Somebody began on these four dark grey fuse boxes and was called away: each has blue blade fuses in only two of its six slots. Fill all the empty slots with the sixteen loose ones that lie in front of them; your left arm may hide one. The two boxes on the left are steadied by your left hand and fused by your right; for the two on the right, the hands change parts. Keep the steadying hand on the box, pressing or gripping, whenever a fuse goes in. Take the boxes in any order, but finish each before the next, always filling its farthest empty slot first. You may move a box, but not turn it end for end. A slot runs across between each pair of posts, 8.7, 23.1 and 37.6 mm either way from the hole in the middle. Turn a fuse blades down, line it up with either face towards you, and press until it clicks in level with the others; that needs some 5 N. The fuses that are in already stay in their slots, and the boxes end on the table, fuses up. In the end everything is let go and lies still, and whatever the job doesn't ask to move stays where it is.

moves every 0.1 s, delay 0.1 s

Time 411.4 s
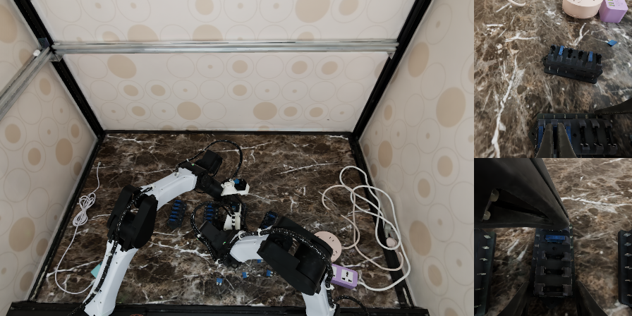C552 R499727355514564575598499482046 L502721372576563483482495402004

L500486501
L500491501
L499498500
L499503499
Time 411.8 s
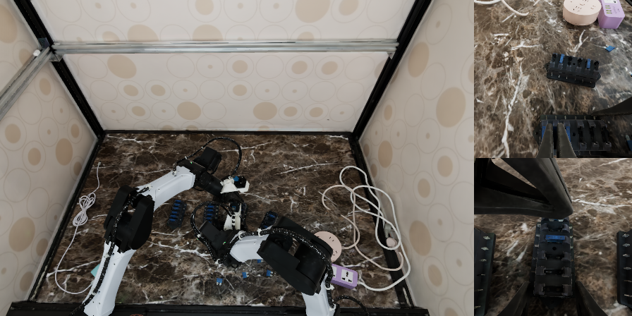C552 R499727355515564575598498482046 L502717372577562485482499402004

L499504499
L499504499
L499504500
L499504500
L499503500
L500503500
L500503501
L500502501
L500502501
L501507501499500501500
L502511502498500502500
L501515501497500502500
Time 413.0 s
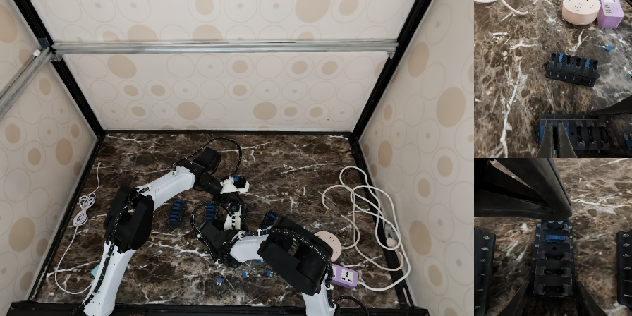C552 R499727355515564575598498482046 L502717372577562484482498402004

L501520501497500503500
L498526499496499505500
L496530497495499506500
L494527498496499506500
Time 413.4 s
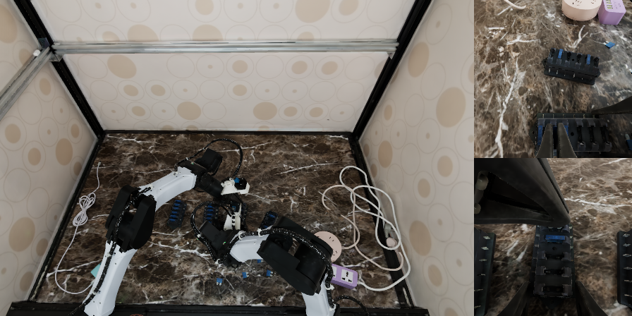C552 R499727355515564575598499482046 L502719372576563484482496402004

L492527499496498507500
L497517501497499503500
L501507502499500499500
L501507502
L501508502
L501508501
L501508501
L500508501
L500508501
L500508501
L500508501
L500507501
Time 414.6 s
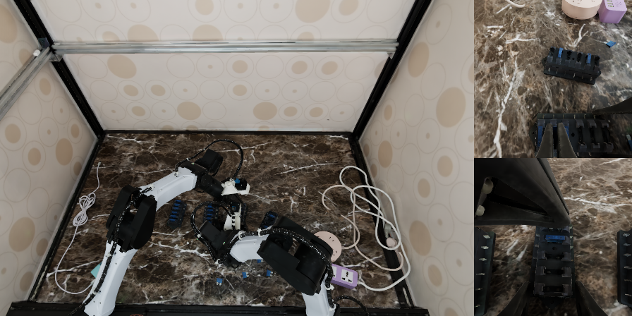C552 R499728355515564575598498482046 L502720372576563483482496402004

L500507501
L500504501
hold
hold
